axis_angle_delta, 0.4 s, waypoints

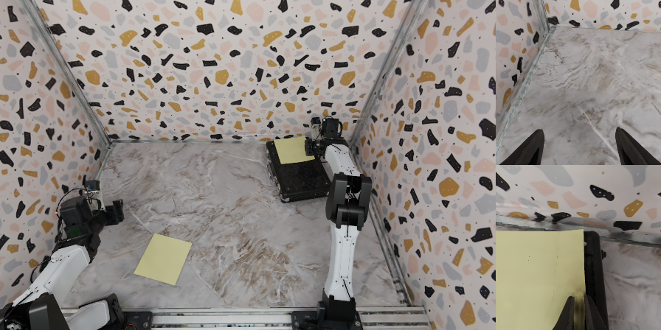R 637 -345 101, 69 10 -71, 15 -99 1, 8. L 329 384 135, 85 12 -52, 14 -99 0, 70. Camera -125 -54 887, 64 -2 -77, -1 -100 2

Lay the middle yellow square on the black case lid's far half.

right position: 0.0 0.4 -1.5; rotation: 0.51 0.39 0.76 1.5; gripper: 2.4
left position: 0.0 0.0 0.0; rotation: -0.92 0.12 0.37 0.1
